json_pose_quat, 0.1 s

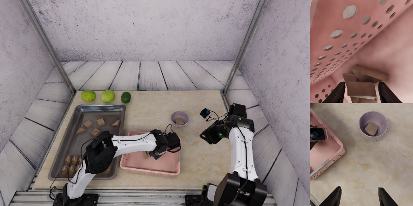R 266 -312 190, 43 37 -82, 64 -77 -1, 55. L 262 -45 41, 45 21 -86, -65 -59 -48, 48. Camera -166 -79 887, 67 2 -74, 1 -100 -2
{"right": {"position": [0.266, -0.312, 0.190], "rotation": [0.104, -0.898, -0.325, -0.279], "gripper": 0.055}, "left": {"position": [0.262, -0.045, 0.041], "rotation": [0.199, -0.876, 0.407, -0.167], "gripper": 0.048}}

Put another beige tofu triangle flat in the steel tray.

{"right": {"position": [0.266, -0.312, 0.191], "rotation": [0.104, -0.898, -0.324, -0.279]}, "left": {"position": [0.262, -0.046, 0.044], "rotation": [0.199, -0.874, 0.411, -0.168], "gripper": 0.036}}
